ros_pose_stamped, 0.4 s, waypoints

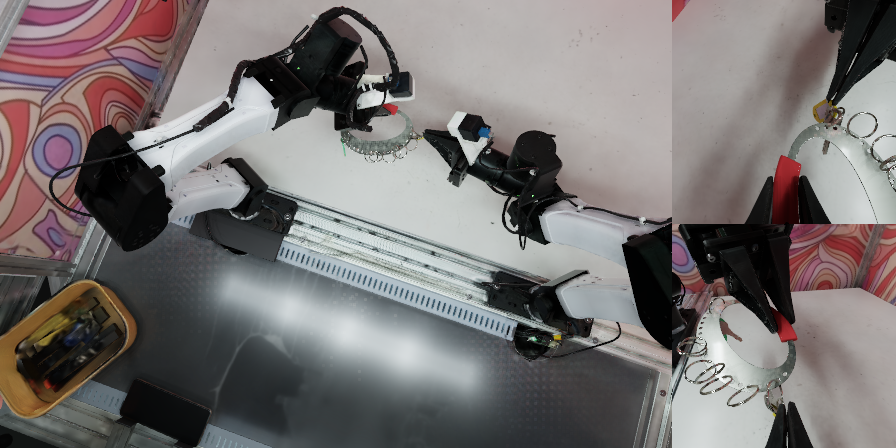R 207 8 129, 25 94 -24, 97 -25 2, 2. L 224 104 151, 34 -66 -67, -93 -32 -15, 18. Camera -113 76 882, 15 5 -99, 33 -95 0
right_pose: {position: {x: 0.2073, y: 0.0079, z: 0.1293}, orientation: {x: -0.618, y: -0.485, z: -0.493, w: 0.374}}
right_gripper: {position: 0.0019}
left_pose: {position: {x: 0.2236, y: 0.1040, z: 0.1508}, orientation: {x: 0.726, y: -0.556, z: 0.366, w: 0.174}}
left_gripper: {position: 0.0185}

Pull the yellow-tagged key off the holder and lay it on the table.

right_pose: {position: {x: 0.2033, y: -0.0156, z: 0.1173}, orientation: {x: -0.647, y: -0.470, z: -0.472, w: 0.369}}
right_gripper: {position: 0.0000}
left_pose: {position: {x: 0.2399, y: 0.1505, z: 0.1316}, orientation: {x: 0.775, y: -0.516, z: 0.348, w: 0.105}}
left_gripper: {position: 0.0000}
